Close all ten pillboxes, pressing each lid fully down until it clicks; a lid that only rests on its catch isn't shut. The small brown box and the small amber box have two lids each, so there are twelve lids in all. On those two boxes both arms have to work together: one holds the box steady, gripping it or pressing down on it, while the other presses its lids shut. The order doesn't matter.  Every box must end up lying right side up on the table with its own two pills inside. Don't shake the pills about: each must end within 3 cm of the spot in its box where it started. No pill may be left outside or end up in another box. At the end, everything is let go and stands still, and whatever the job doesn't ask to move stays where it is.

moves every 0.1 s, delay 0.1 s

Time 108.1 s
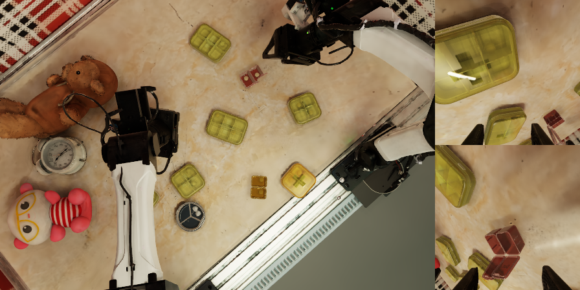C584 R536694327448585491585553505058 L472697284522592533508465593039

R496499503518477514500 L530486520515514500500
R496499503518477514500 L530485520515514500494
R496498502518477514500 L531486521515514500495
R496497502518477515500 L533489520514514500494
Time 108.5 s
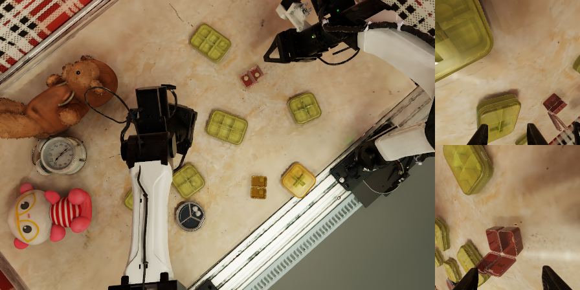C584 R536694327441580491575559530058 L482697288527589537519457588032

R497498501518477515500 L533491519514514500500
R497499500517477514500 L533493519513514500494
R497500499517477514500 L533495518513514500495
R497501499516477514500 L532497519512514500494
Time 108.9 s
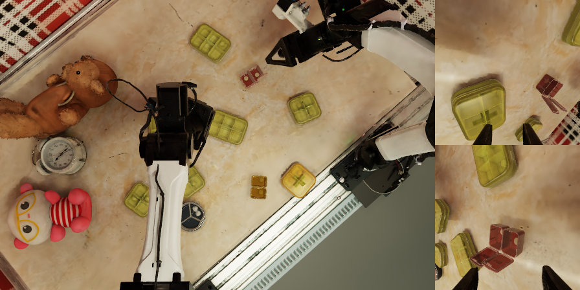C584 R536692328435575490559559554058 L492695292532585541530450581025

R498503499516478514500 L533500519512514499500
R498505497515477514500 L533502519511514499494
R498506496515476514500 L534501521512515499495
R499506495514476513505 L533498521513515499493
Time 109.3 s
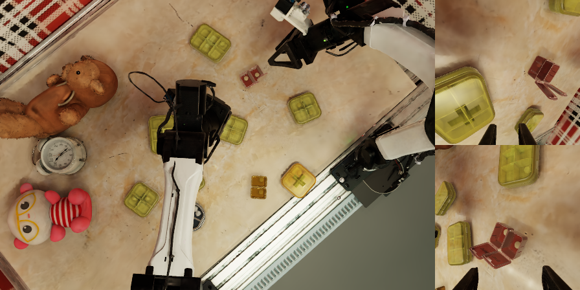C584 R536691328429569487539554575058 L502696294538582542539445574017

R499504496514477513505 L532495522514515499500
R499500497514478514500 L528493521515515499495
R498499498514478514500 L526493521515516499500
R499500497513478514500 L522493519514516499500
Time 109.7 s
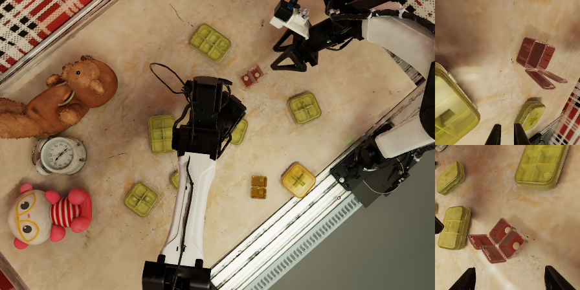C584 R536692327426565481516544589063 L511697297544579542547440564009

R499501496512478514500 L520493518514516499500
R500502495512478514500 L517493515514516498500
R501501495511478514500 L515493514514516498500
R501501494511478514500 L514493513514516498492
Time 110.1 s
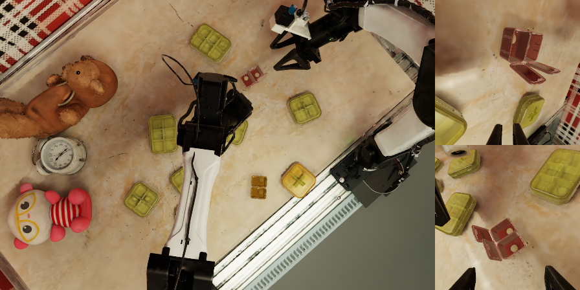C584 R535691327425561474492530595063 L516697299550576541554435553008

R502501494511479514500 L513493514515516498492
R502501493510479513500 L512493514515516498500
R502501493510480513500 L511493514515515498500
R501501495509481513500 L511493514514514498500
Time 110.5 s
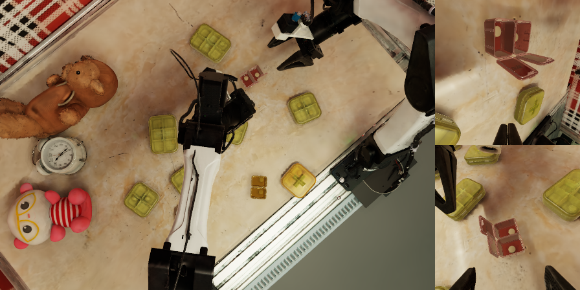C584 R535691327426558467468513594063 L519698299556573539560431541000

R502502495507482512500 L511493514513514498500
R501503498504487510500 L510493514512511499500
R500504499501491507500 L509494514511509499500
R501504497498496505500 L507495511509507499500
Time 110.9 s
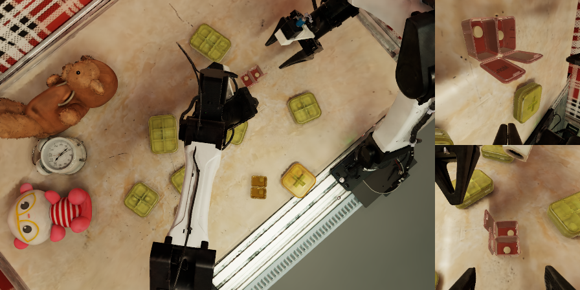C584 R535690328427556461450497587063 L521697300561570538563429531000

R501504497495498503500 L505495512508505498500
R501504496494500502500 L504495511507504498500
R501505497493501501500 L505494511507503498500
R501505497492502501500 L505495511507503499500
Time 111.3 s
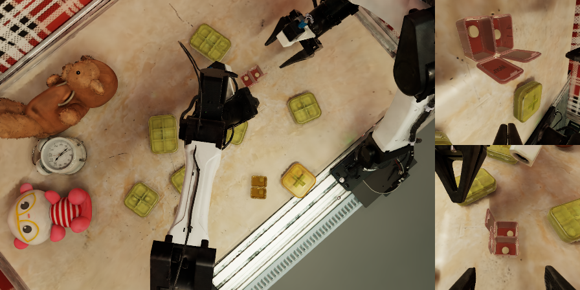C584 R535690328428556459447492584063 L521698300562569537564428529000

R501505497492502501500 L504495511507503499500
R501504498493502501500 L503495510506502499500
R500501499496502501500 L502496507504502499500
L502497504
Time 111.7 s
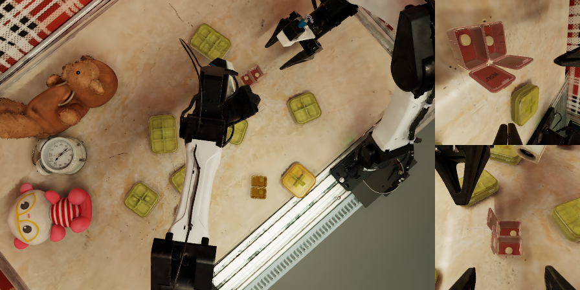C584 R535692327427553457448497585063 L522697303563567539563427524000

L501499502
hold
hold
hold
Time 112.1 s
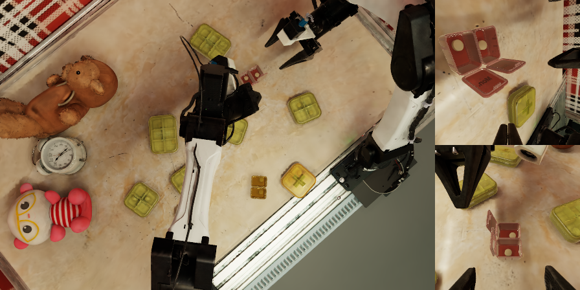C584 R535691327426552457448497586063 L523696304564566540563426522000

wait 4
R496515502502500500500 L502500503499501500505
R492529505504501501500 L505499507499502500500
R491529506504501501500 L504500506
R487533504503501501500 L502501500
R481533500503500501500 L501502496
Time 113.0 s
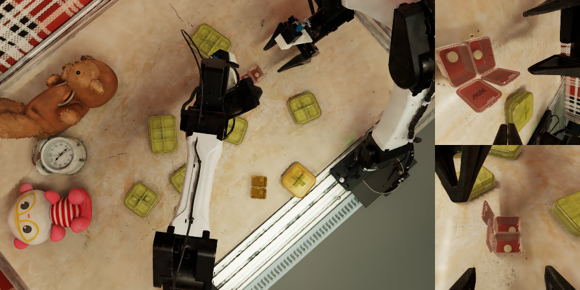C584 R535698327426553459450497586063 L523695307564566540563426521000

R479530494 L501505499
R479526491501499501500 L502507502500501500500
R485516493500499501500 L502510503
R489511495 L502511504
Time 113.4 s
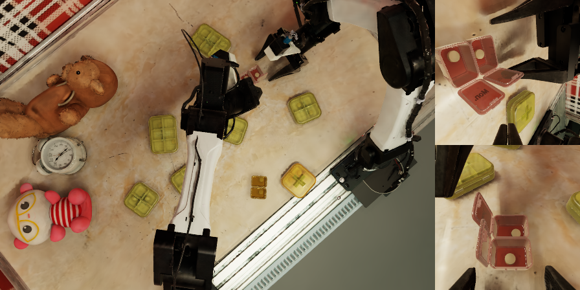C584 R530706324427553457449498586063 L523697307564566539564426522000

R493507498500500501495 L503509506
R495505499500500501495 L503508507
R495503501501499501490 L502506506
R496503501501499501490 L501505505
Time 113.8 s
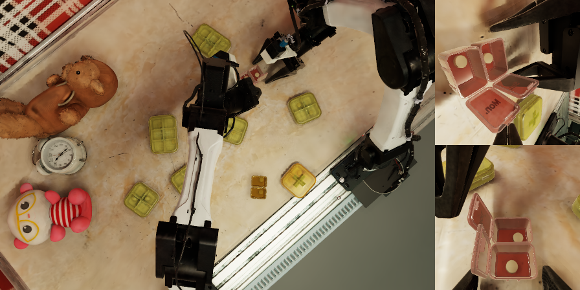C584 R529707323427553457449499586057 L523701308564567538564426522000

R496503501501499501490 L500504505
R496503501501499501490 L499504506
R496502501501499501490 L499506503500501500500
R497501502501500501490 L499508500498501500500
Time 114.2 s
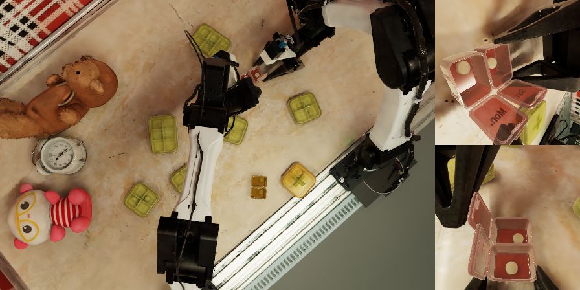C584 R528708322427553457448499586042 L524703309564567538564426522000

R498501502501500500490 L494504506497501500500
R499501502501500500495 L489499511496501500500
R500501502501500500495 L486498519498500500500
R500501502501500500495 L483501521
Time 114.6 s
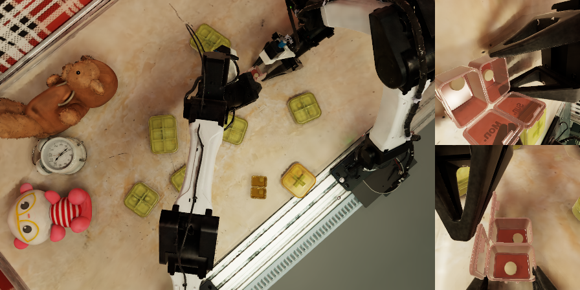C584 R528708322426552457448498586041 L524704313565566537564426521000

R501501501501500500505 L485508519499499500500
R502501498 L487511520501499501500
R503501495 L488516516503498502500
R503501495498499498505 L491519512502499501500
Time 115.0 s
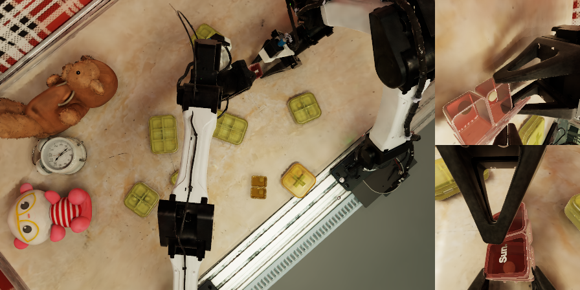C584 R527708324425552459449495586039 L521704319566565537563425520000

R503500495 L491522507
R503500495 L490526505500498502500
R502500496 L489526504499497503500
R501500497 L489522503499496503500
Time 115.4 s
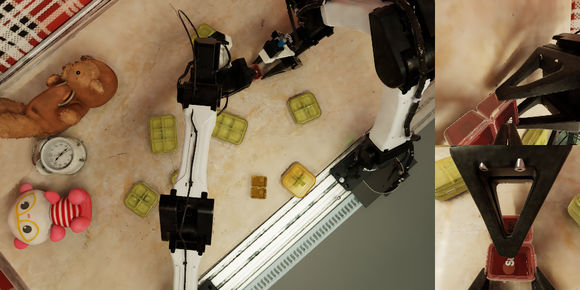C584 R528708323426552458449497586039 L521707322568563538562423517000

R501500498 L493511493498496503500
L496498484497496503500
L499485475496495504500
L499484479496495504500
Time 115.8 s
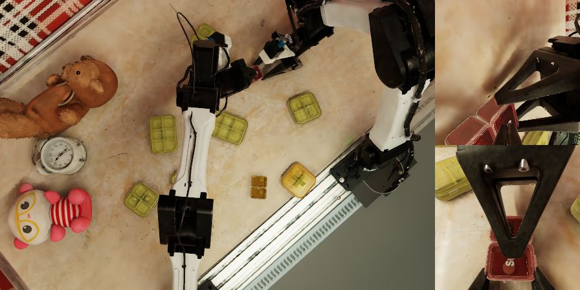C584 R528708323427552457448498585039 L521707320568561540561422515000

L506488478497495504500
R499501503 L516490475498496503500
R499501503 L522493481497498502500
R499501503 L525497492496499502500
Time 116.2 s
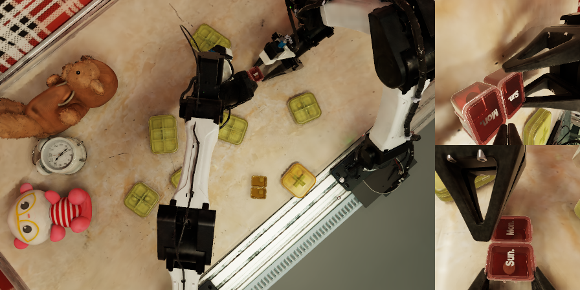C584 R528708322427552456448499585039 L523707312566566537563425522000

R499500503 L510491509497499502500
R499501503 L493490518497498502500
R499501503 L485500521496498502500
R499500503 L480510520495497502500
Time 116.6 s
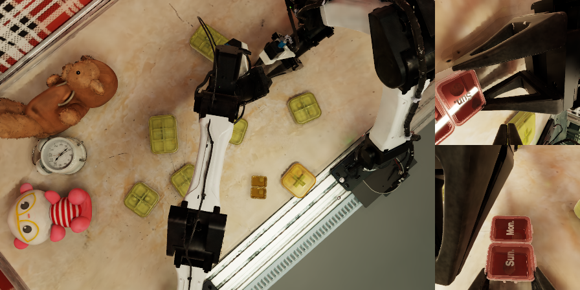C584 R528708322427552456448499585039 L530702316567565537563425518000

R499500502 L484517517496498502500
L490518514497499501500
L495519510498499501500
L496520508500500500500
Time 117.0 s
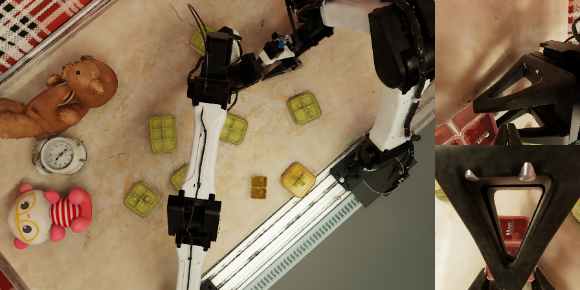C584 R528708323427552457448497585039 L526705324565565539563425519000

L495520503
L495518502
L494520500498499501500
L493522497496498502500
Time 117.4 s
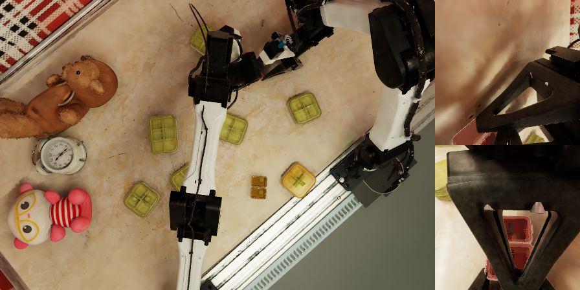C584 R528708323427552457448497585039 L527707326566564539563424517000

L493522496496498502500
L492522496495498502500
R501500501500500500516 L491521495494498503500
R501500501500500500516 L490520495494497504500
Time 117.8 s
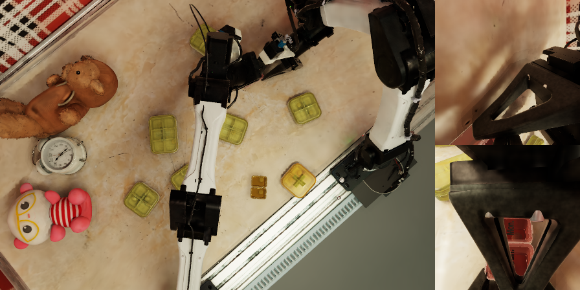C584 R528708323427552457448498585042 L527708326568562539561422515000

R500500500500500500510 L490520495494497504500
L490520495494497504500
L491519495494497504500
L491519495494497503500
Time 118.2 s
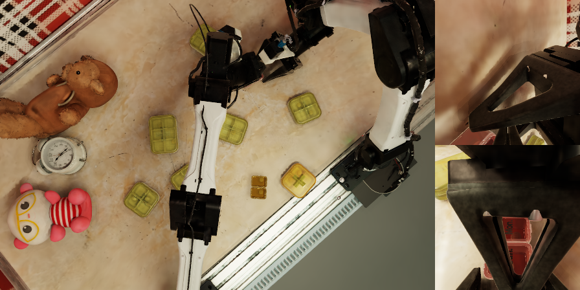C584 R528708323426553457448497585054 L527708326568562539561423515000

R512489497497499499500 L490499490495497503500
R523478495494497498500 L489479485495498503500
R525463507497499499500 L488465473495497504500
R523451521503500501500 L490451464497498503500
R514459516504500502500 L496451473
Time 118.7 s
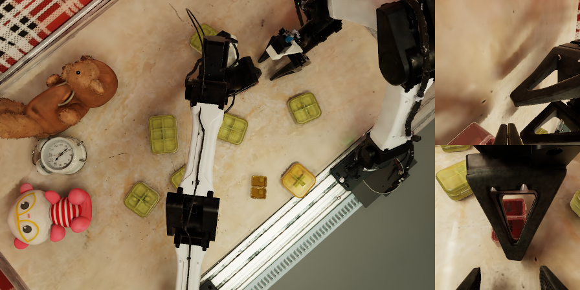C584 R533704325427552456449502586054 L524709320565567535564427524000

R507470505503498502500 L503450493507501499500
R503483495 L506455508511501497500
R502490495 L507461508510502497500
R501491498 L507461508510502496500
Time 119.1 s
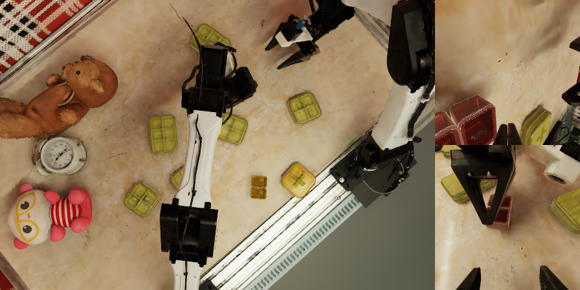C584 R536697328426552457450499586054 L522706314562572533566430529000

R500491499 L508460508510502496500
R500492500 L507461508510502496500
R499493500 L507464507509502496500
R499495500 L507474506507502497500
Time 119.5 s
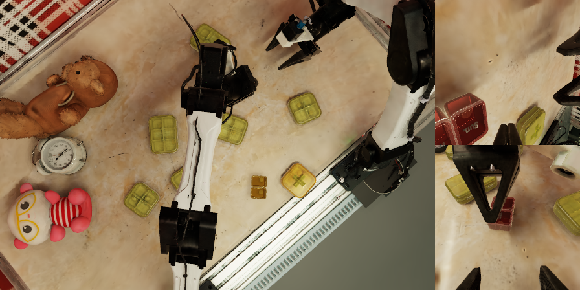C584 R536696328427552456448499586054 L522701314562570535565429526000

R499497501 L505488503504501498500
L503500501
L501506498
L500507497
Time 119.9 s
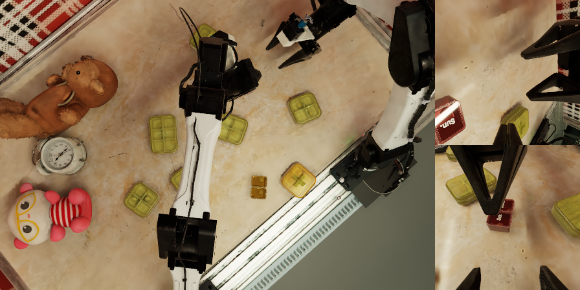C584 R536695328426552457448498585054 L523694317564566539564426520000

L500507498
L500507498
L500506498
L499506498
